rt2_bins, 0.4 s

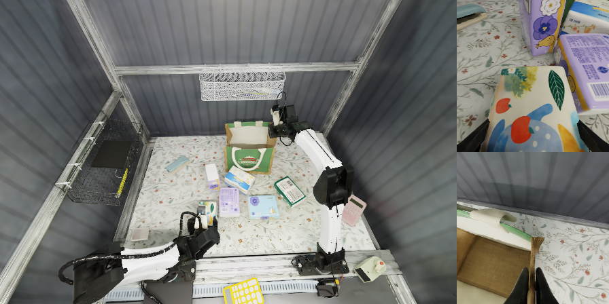R 574 -180 225, 70 14 -70, 18 -98 -1, 6. L 198 171 56, 85 -9 -51, -10 -99 0, 79. Camera -101 66 903, 62 -1 -78, -4 -100 -1

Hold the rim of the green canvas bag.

0 130 129 129 128 126 128 251 132 132 169 125 117 129 150
